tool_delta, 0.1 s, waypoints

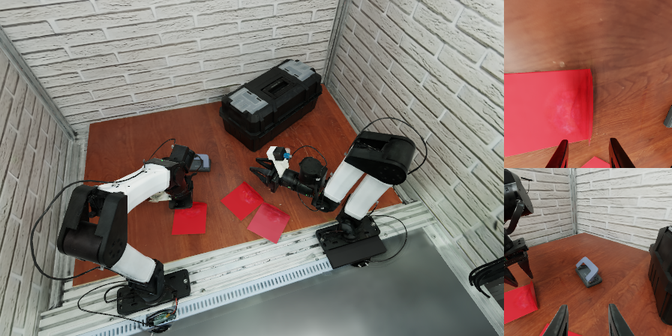R 14 717 546, -88 1 47, 47 0 88, 34. L -220 812 476, -2 97 24, -7 -24 97, 34. Camera 877, 0 80 60, 100 0 0

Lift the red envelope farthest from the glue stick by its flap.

R499501500500499499499 L499500528501498502499
